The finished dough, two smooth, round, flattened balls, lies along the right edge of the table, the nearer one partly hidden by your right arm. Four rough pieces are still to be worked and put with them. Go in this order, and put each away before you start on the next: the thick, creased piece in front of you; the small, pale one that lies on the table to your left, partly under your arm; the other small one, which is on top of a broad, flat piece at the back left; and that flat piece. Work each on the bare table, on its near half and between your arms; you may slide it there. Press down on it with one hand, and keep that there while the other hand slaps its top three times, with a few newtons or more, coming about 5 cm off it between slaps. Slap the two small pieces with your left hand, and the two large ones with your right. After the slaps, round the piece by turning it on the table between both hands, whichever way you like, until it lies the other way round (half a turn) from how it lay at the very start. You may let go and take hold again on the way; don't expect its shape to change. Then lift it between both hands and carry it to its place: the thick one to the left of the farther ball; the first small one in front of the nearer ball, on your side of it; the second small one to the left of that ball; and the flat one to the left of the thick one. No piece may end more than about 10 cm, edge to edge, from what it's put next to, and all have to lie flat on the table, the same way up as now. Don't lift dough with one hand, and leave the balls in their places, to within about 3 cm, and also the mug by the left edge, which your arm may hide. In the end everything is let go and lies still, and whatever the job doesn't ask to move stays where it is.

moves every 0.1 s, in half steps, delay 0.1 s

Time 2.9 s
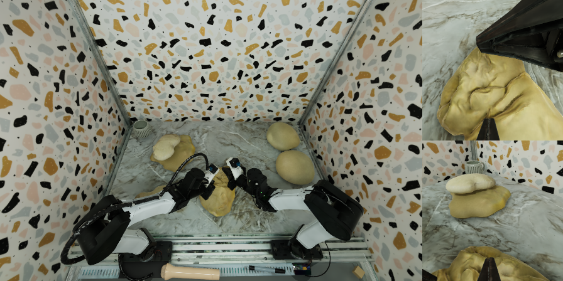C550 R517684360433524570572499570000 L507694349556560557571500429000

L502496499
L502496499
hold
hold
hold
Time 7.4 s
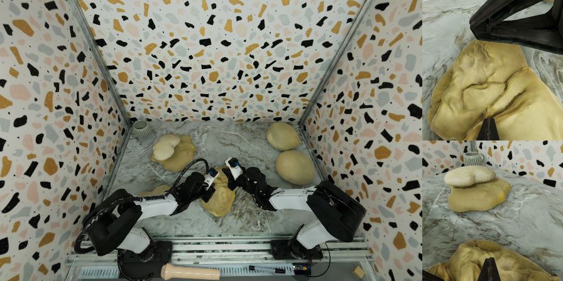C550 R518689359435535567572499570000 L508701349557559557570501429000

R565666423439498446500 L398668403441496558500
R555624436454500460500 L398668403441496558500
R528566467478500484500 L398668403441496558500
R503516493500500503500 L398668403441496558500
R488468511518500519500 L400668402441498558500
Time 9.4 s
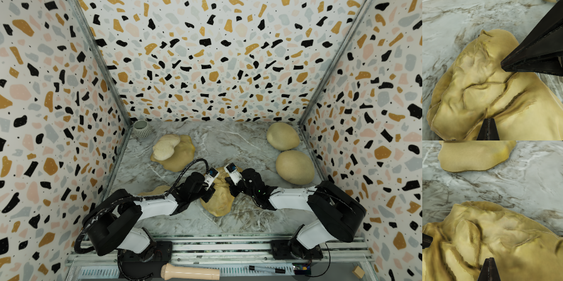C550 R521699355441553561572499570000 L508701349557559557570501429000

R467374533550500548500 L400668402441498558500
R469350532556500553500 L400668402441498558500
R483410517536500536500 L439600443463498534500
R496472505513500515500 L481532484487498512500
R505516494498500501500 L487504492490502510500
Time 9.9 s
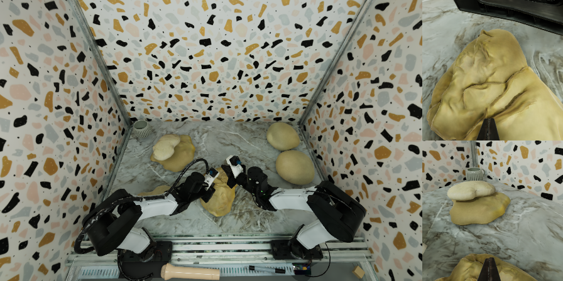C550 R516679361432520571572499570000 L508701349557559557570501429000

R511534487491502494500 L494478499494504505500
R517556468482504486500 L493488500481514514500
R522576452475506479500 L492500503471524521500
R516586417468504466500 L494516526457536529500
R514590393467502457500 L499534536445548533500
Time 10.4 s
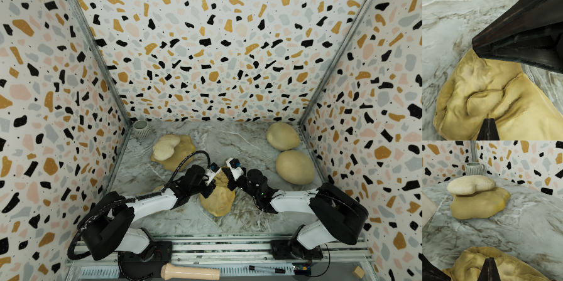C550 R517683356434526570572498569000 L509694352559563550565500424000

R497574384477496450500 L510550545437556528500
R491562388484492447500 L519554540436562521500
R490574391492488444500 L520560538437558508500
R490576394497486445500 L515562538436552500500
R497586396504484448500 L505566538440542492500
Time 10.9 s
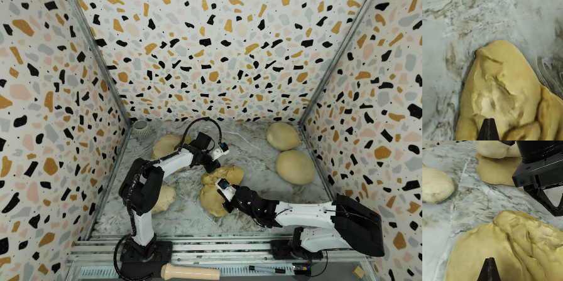C550 R510690332436548560562487577000 L516698372561578515541485410000

R501594403507482448500 L501566539442536488500
R503592422510484459500 L499566526449528485500
R502582437511486467500 L500562517454522484500
R505576459511492477500 L499564498461518486500
R508576474509496481500 L501566494469514488500
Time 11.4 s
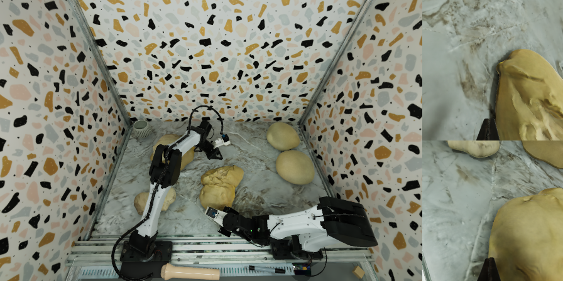C550 R507704313441561552543470585000 L520708389567573490523466409000

R516568496505502486500 L497564475473510493500
R522560506503506490500 L495562466476506498500
R517536507501506494500 L493540466477502499500
R512524503 L493526470478500501500
R511516502 L492524469478500501500
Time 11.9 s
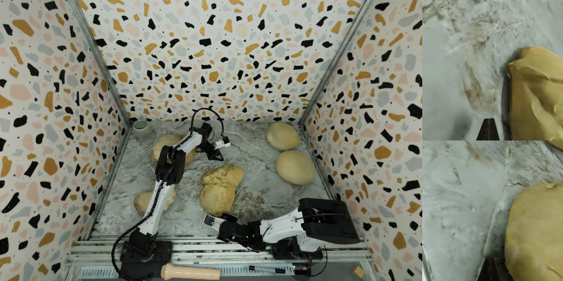C550 R507712311443564552540466585000 L522715390569571484517463409000

R512518503 L491524470478500501500
R512518503 L489524471478500501500
R512518503 L489524471478500501500
R514518502 L489524471478500501500
R512516503 L489524471478500501500
R511514502 L492524471480500502500
R510510500 L492524476482500503500
R507508500 L493520483487500502500
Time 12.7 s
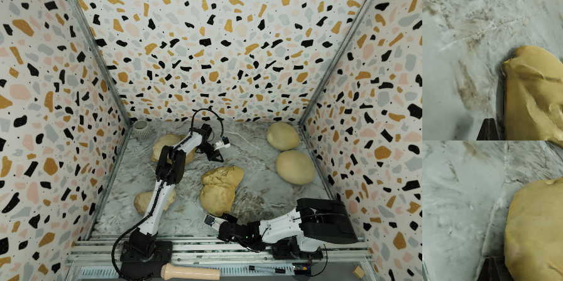C550 R507713311445564553541465584000 L522716388569569480516458411000

R504504499 L496510491494500502500
L498502497
L498496501
L499494506
L500492507
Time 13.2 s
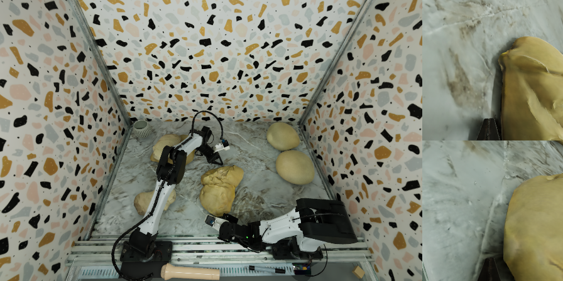C550 R508714311446565554541465584000 L521719385568569477517454413000

L500492507
L500492507
L500492507
L499492506
L501492504
L501492504
L501494504
L500494503
L500494503
L500494503
L500494503
R507500513500504500500 L501492492494500499500
R512502523502508499500 L503492480489502498500
R514500529502510499500 L508494470486504501500
R512498531502512499500 L512496462486504501500
R512498531502512499500 L513502456482506503500
R515498531503512498500 L508508453478506504500
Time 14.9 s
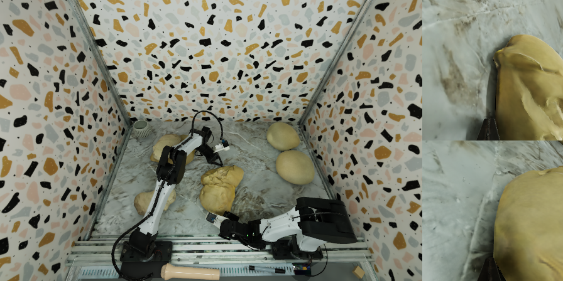C550 R510714314448565556544464582000 L521718384568569474517451414000

R525500538508516494500 L505518432469506508500
R536502546511520492500 L505528418463506510500
R553500560519530486500 L500532391448508517500
R569500576525538480500 L495536363433510524500
R568500574525538480500 L496534365435510522500
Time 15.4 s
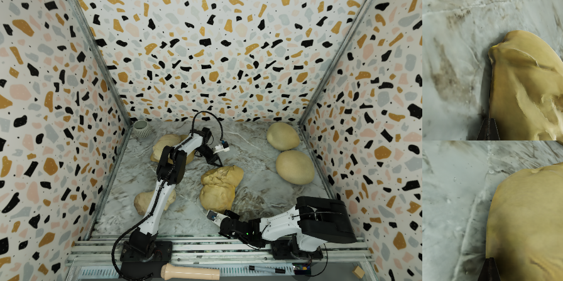C550 R510714316449564557546464581000 L520718382567569472517449416000

R569500571523536481500 L494534366435510522500
R568500570523536481500 L494534366435510522500
R568502570523536481500 L494534366435510522500
R568502570523536481500 L494534366435510522500
R568502570523536481500 L494534366435510522500
R568502570523536481500 L494534366435510522500
R568500570523536481500 L494534366435510522500
R564484582529544486500 L498502374437508516500
R561466594536552491500 L501470378438506510500
R567466590531546492500 L492476387443502514500
R571466585527540490500 L484482396447498516500
R574464585524536492500 L477486396450496516500
R574462585519532496500 L470488396451492518500
R569454588517528503500 L466490394451490518500
R558446591514526509500 L466490391453490517500
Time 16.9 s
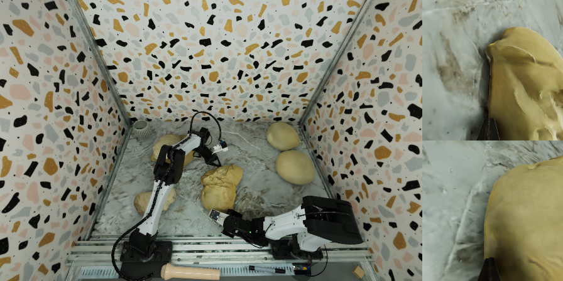C550 R514714316449567554544466583000 L518718382568570477520452415000

R549434595514526517500 L467492386453490517500
R537424599516524523500 L473496384455490516500
R525410603521524529500 L476496382455490513500
R516398607524522537500 L481498378455490510500
R506380614530522545500 L483498374456490507500
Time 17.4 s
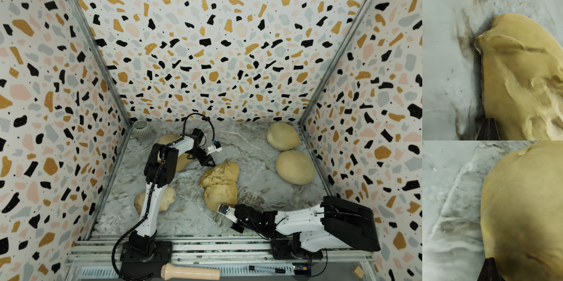C550 R522714319446572543540477589000 L510718383566574488531458415000

R495362620534520554500 L489498372456490504500
R490344626542518561500 L495498370458494500500
R482328632548514566500 L502498370462496498500
R479318636555512569500 L510496370465498493500
R475308636561510572500 L514496369469500491500
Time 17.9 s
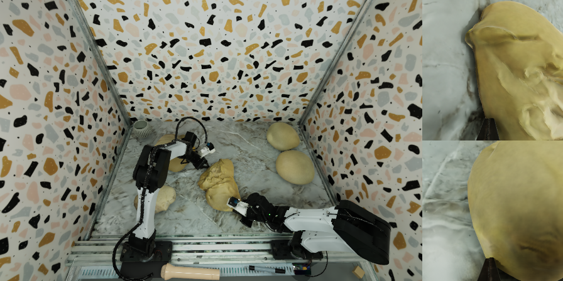C550 R531715323440572535541490591000 L501718381563577502545465418000

R476316638566506568500 L520494370469500488500
R476324638568504564500 L525494374471502487500
R476322638572500562500 L536492375475504486500
R476320634576496561500 L544490377479506485500
R477324632579492559500 L552484381486506483500
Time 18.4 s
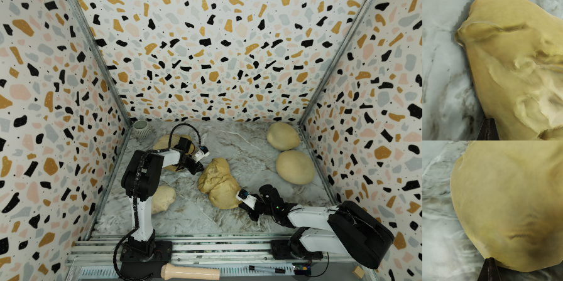C550 R538715329432566532544502590000 L494718377559579516557474422000

R476326628581486558500 L560480388492508481500
R475330626583478556500 L566474396499510478500
R475332622583472554500 L573468403505512476500
R473346613581468550500 L579460411512514472500
R471360607577464548500 L584452422518514470500
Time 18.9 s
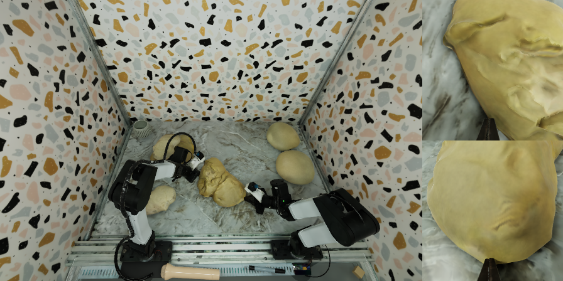C550 R545715338426557535547508588000 L488717369550581531569484429000

R469372597571460547500 L590442433523514466500
R469386587566456544500 L595432444530516463500
R467400578558454542500 L603422451535516460500
R465414565546452540500 L607410460540516456500
R457420553532450538500 L614394467544516456500
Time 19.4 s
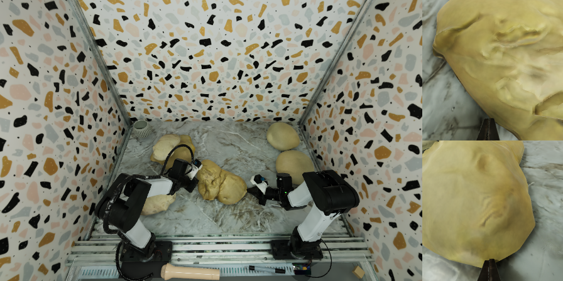C550 R549716349419546536544509589000 L485717361542578545578494437000

R452426542521452536500 L623378473549514452500
R445428530513448535500 L631364480555514446500
R436430514505444538500 L635348489560512439500
R423432496499440540500 L638332499565510433500
R413432479494436544500 L641316507568506426500
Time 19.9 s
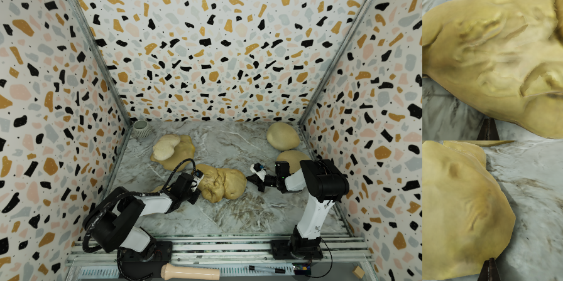C550 R550716366417544534540506591000 L488717349537575555581503442000

R407434466488436545500 L638306514569502421500
R402434460485434548500 L636298518570498415500
R398436451479434550500 L630312520565494416500
R396438444475436550500 L624324519561490417500
R393440434466438549500 L616332520556486417500
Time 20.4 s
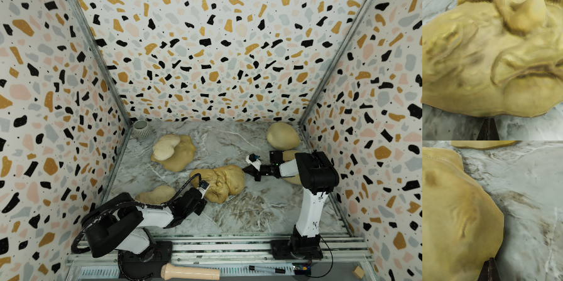C550 R545716378414544525531507595000 L495715340539567563581507442000

R393442427461440548500 L607338522554480417500
R389444422457442546500 L601344521549476418500
R388444416453444544500 L596354520545474418500
R387444409449444542500 L593362519539472420500
R396446417451450538500 L554418510525466445500
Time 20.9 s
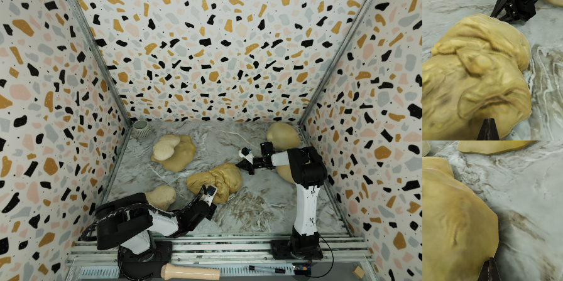C550 R535716383411544510518515597000 L509704337549545575584499445000

R412448430453458534500 L522472499513464466500
R425450441455464530500 L509496496510462476500
R426450445458468528500 L502506496509462481500
R420452444459468525500 L502508496510462483500
R420454444462470523500 L502508499511464485500
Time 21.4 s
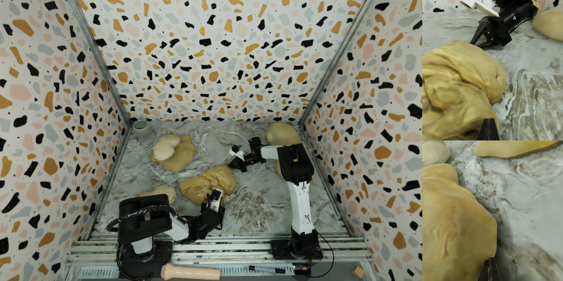C550 R525716383411544491505528596000 L516702334544534583589492456000

R423456445464472521500 L500510500511466487500
R433458445466476522500 L498508501510472490500
R440460444468478521500 L497504502510476490500
R472472488491488514500 L494532477499498508500
R497484534513498508500 L490562453488516524500
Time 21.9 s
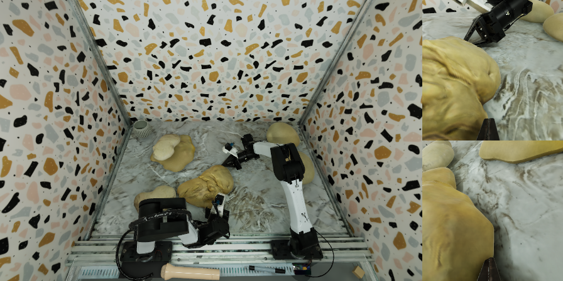C550 R518716384412545483499533594000 L518705333535531588593493465000

R513484555518504504500 L489568434482528530500
R530488572519510499500 L485566427482532533500
R529466561510512497500 L479538441487528534500
R528442542500512497500 L480512458493524532500
R523442508484514494500 L464498477493528542500
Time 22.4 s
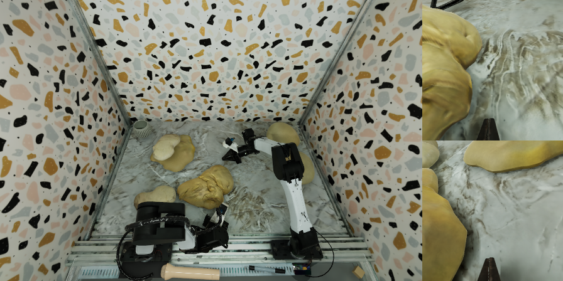C550 R520713395413548492502521598000 L518714322544546577586504449000

R523442488473518493500 L447500489492534557500
R528438475462526488500 L438496493486544569500
R537432469456532487500 L434494498482552574500
R545432467451542483500 L429492494475564575500
R551438465447548481500 L426492489469574569500
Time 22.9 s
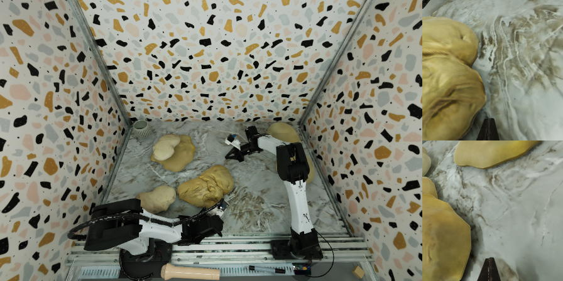C550 R524709393417555495518535592000 L512707321546564562568520430000

R559448462444556481500 L419492490464580556500
R562454463443562482500 L420492489460582544500
R562464463446564483500 L428498495461576521500
R558470468449562485500 L440502502464568501500
R552478473457558489500 L441520501472554485500
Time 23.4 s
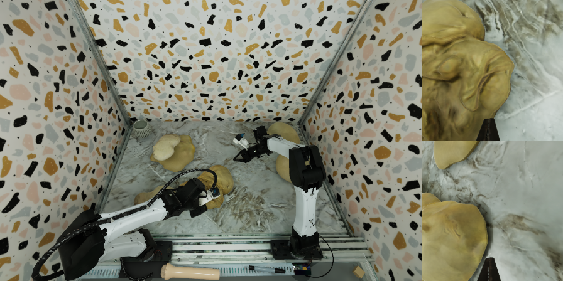C550 R534705386425567503550554568000 L498702327544583534538517409000

R548486475461554491500 L446528500478544474500
R538496477469544495500 L459530508491532470500
R530500483476536498500 L468534513499524468500
R516514484482524498500 L483540507502518476500
R506526481486514501500 L493542507503512480500
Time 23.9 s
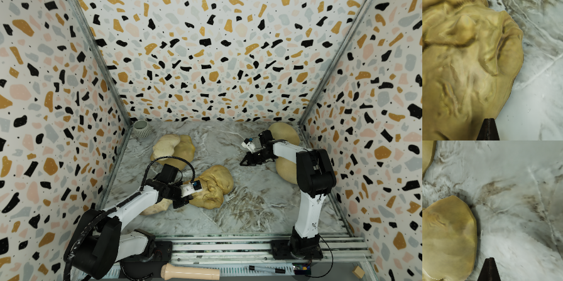C550 R543708380435576508573560532000 L483707332558580515524501403000

R499510486492506503500 L503530500502508489500
R497494490496500505500 L503520498499504496500
R496486495497498507500 L506510498
R496484495497496507500 L505510496
R495484494497496507500 L505510496
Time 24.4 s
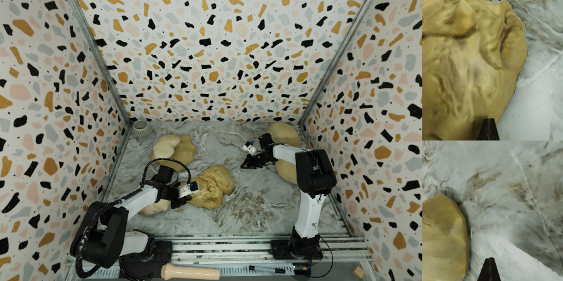C550 R544712379437577509576560526000 L482710333562577514521500402000

R495484494497496507500 L505510496
R495484494497496507500 L505510496
R495484494497496507500 L504510495
R493484493497496507500 L501510494
R492484496500496507500 L499506496
R494486499502498506500 L499506496
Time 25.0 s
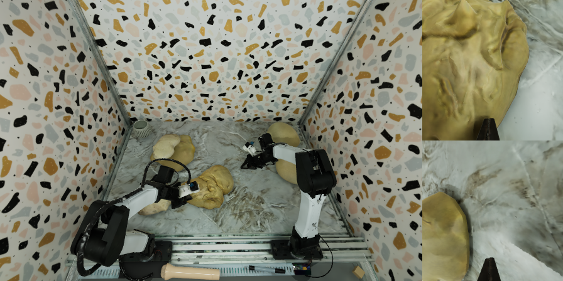C550 R544711378436577507575560526000 L482711333563576514521501402000

R496488501 L501504494
R498490501 L499504496
R500492503 L498504497
R500494503 L498502497
R501494502 L498502497
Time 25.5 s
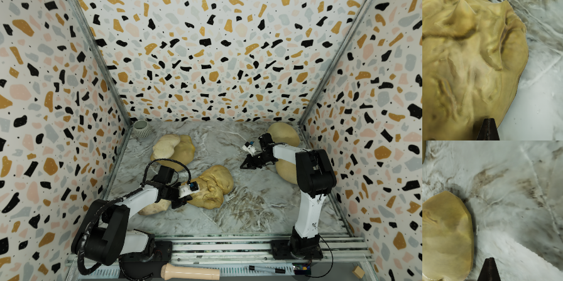C550 R544711377434575506574562527000 L482711333563576514521500402000

R501494502 L498502497
R501494502 L498502497
L498502497
L498502497
R502504499 L498502497
L498502497
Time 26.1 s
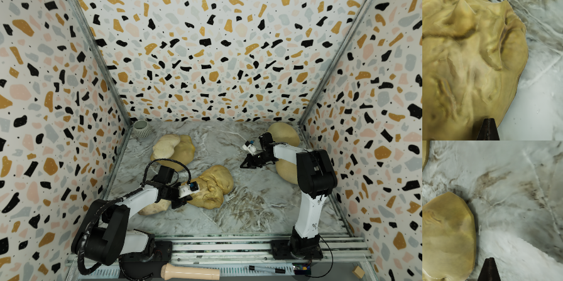C550 R543709378434575507574562527000 L482711333563576513521500402000

hold
R502504499
R502504499
R502504499
R502504499
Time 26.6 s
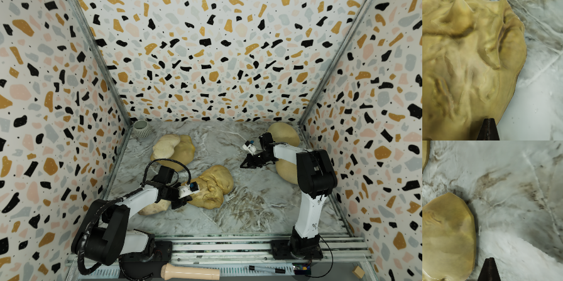C550 R543709378434575507574562528000 L482711332563577512521499402000

R500504497
R500504497
R502480496500502493500 L501476502503502498500
R504454495501504487500 L501452502503504498500
R505442486507506468500 L503434518512510496500
R507436483513508453500 L510418542523516494500
R498450470526508437500 L514426571535522490500
R500468458533510427500 L516438584539528486500
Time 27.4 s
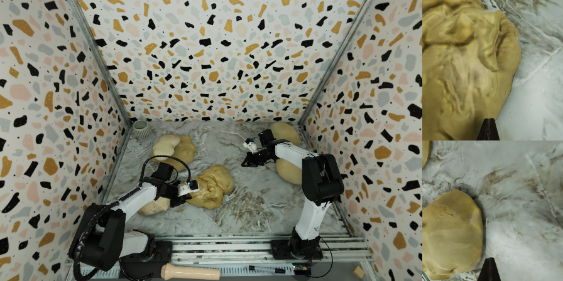C550 R543700375444582513581551529000 L482705333563577512517502401000

R492480454549514425500 L516456597544532486500
R490486455562518428500 L518462608551534485500
R481488457576520441500 L517464619558534485500
R474482464589522453500 L517464626563534484500
R469484461596522473500 L513470631563534484500
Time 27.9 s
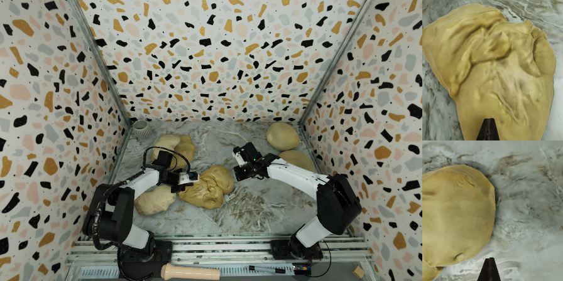C550 R535696358477589539591505542000 L483703349568572515501519402000

R464484460599522487500 L513476634564534486500
R471506459592522500500 L512496622559530487500
R472522461585520508500 L512512609557528486500
R481530474568518512500 L514524584548524488500
R484536482555516512500 L515528568541520488500
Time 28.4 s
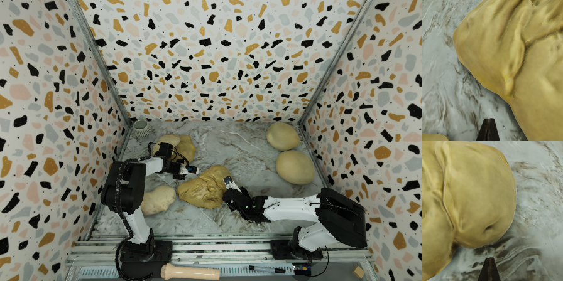C550 R528706339484565574587473542000 L484709367574564519487542410000

R486524498542516514500 L518528542530516491500
R485520506534516513500 L519530523523514491500
R485512513524514510500 L519520513516510491500
R487510517517512507500 L520514503511508492500
R494502516514512502500 L512500506509504491500
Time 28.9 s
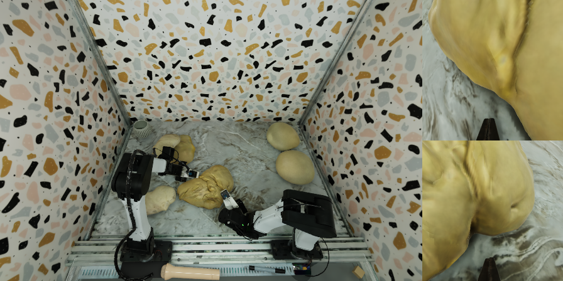C550 R526716335485553583588468536000 L485719370576562520481550415000

R502498513510510500500 L507494510506502495500
R504498509509508499500 L506494508505502496500
R504500509509508499500 L507494507504502495500
R503500508509508499500 L507494507504502495500
R503498508509508499500 L506494508504502495500
R503498508509508499500 L506494508504502495500
R503500508509508499500 L507494507504502495500
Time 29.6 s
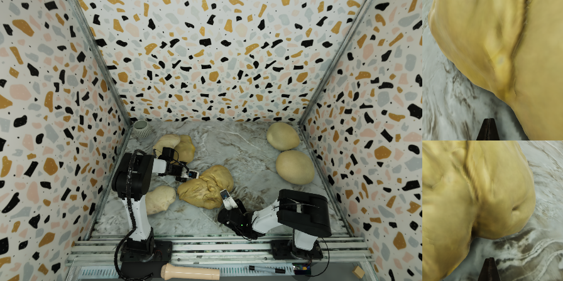C550 R525716336485551585588468534000 L485719370577561520482551416000

R505498506508506497500 L507494507505502496500
R504498505504504499500 L505494506
L504496505
L504496505
L502496503
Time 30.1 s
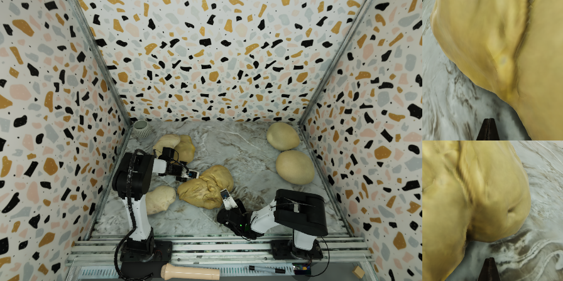C550 R526716337488549586589467531000 L486719371578559521482553417000

L502496503
L502496503
L502496503
L502496503
L502496503
L500496503
L500496503
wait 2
R489500505497498510500 L508496487495504496500
R479500512491498519500 L516496474487508492500
R476500518489496523500 L519498469485508493500
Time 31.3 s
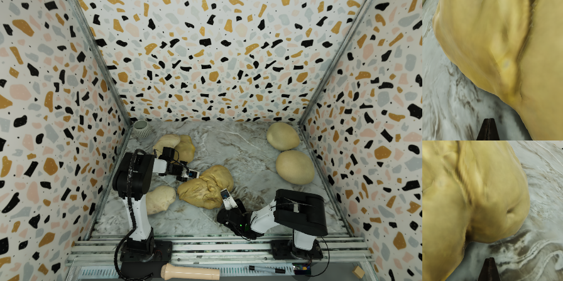C550 R525715337487548587590468531000 L486718371579558520482553417000

R476502518488494524500 L518500467485508493500
R472502513488494521500 L516506461484508494500
R472502505490492517500 L519508454481510494500
R460494502492490520500 L526510437474512492500
R446484504493488525500 L534514421468516486500
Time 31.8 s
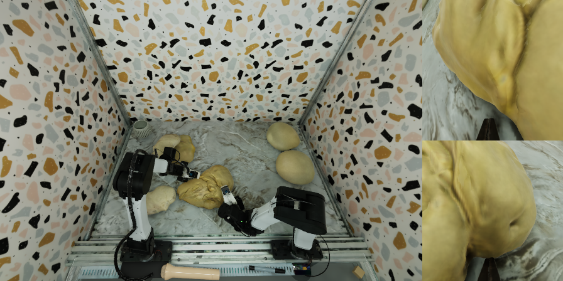C550 R523715340483550585592478532000 L488718369580558517481551416000

R426458507497486537500 L544514397457520482500
R402434511502482550500 L554514373448526479500
R404434510502484550500 L552514374448524479500
R407434511502484548500 L550512378449524480500
R409434511502484548500 L550512378449524480500
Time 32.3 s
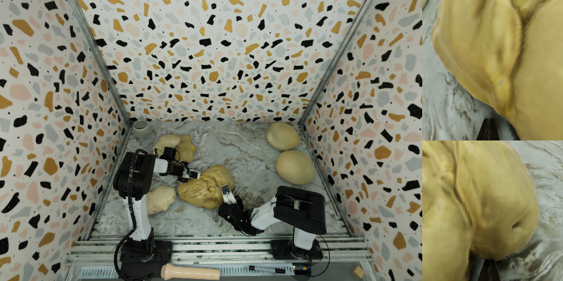C550 R523715340482551584592480532000 L488718369580557516481551416000

R412434512504486546500 L550514378449524480500
R411434510504484546500 L550512378450524479500
R411434510504486546500 L550512378450524479500
R412434512504486546500 L550512378450524479500
R412434512503486545500 L550512378450524479500
R433406534516502550500 L571464380458532462500
R451376555530518555500 L591416383467542445500
R453382551528510556500 L593420386456540443500
R457386546525502556500 L595424389448538441500
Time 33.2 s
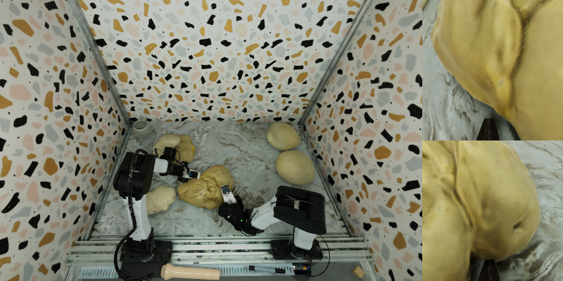C550 R523715341482551584593480531000 L489718368581557515480550416000

R452378547526492563500 L596420397439536440500
R448368547526484570500 L596418404432534440500
R445358550531476577500 L594416408428530441500
R442348549534470581500 L593410413425528441500
R438356544536466577500 L587416412421524446500
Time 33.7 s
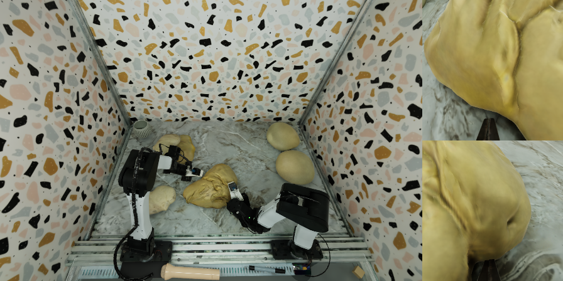C550 R532716345482549585594483530000 L494717366584554503481536409000

R438364540539462571500 L583424410418522448500
R430348543540452570500 L578424407429522453500
R425332547543444570500 L571426404438522456500
R422338546544438564500 L572422409451522456500
R426346544548436559500 L576420413458524456500
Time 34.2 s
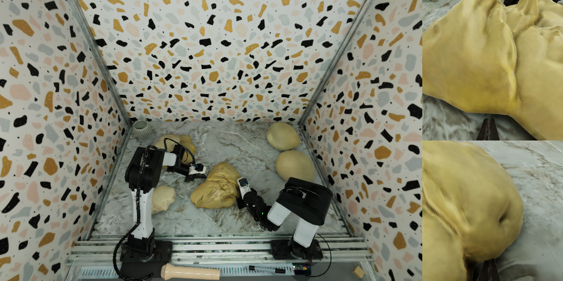C550 R539716350472548583593492536000 L498716363587549491481515403000

R423352533549440554500 L575420423466522456500
R416358524551438550500 L569418435470520455500
R417366518547444545500 L568418444474520454500
R420374516546450543500 L567418446477520455500
R454418508529470526500 L533448467483508473500
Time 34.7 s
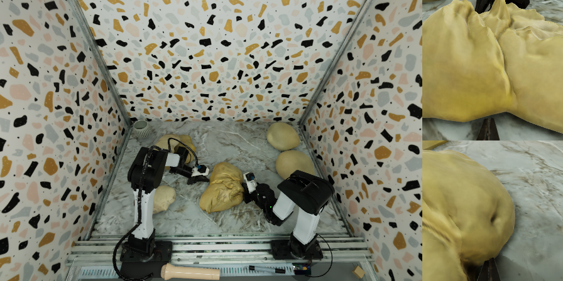C550 R545716356460546579589499545000 L502716358586547483477506403000

R490462503513488511500 L498478484489498491500
R518486494503498500500 L475482493490492497500
R545506484493508490500 L456486500494486505500
R540508481489504488500 L456478497492486506500
R528508480486498488500 L461472494492486506500
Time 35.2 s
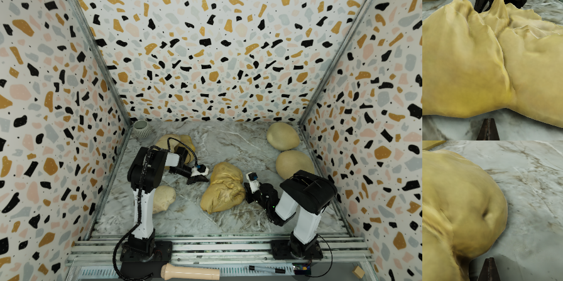C550 R549716356461547579590499544000 L501715358587547484479505402000

R511496487486490488500 L471468487493488507500
R501490492484484484500 L476470480491490509500
R495484496480476480500 L476474478492488513500
R491486494476470473500 L478478479494486516500
R493496490469462468500 L479484468494484519500
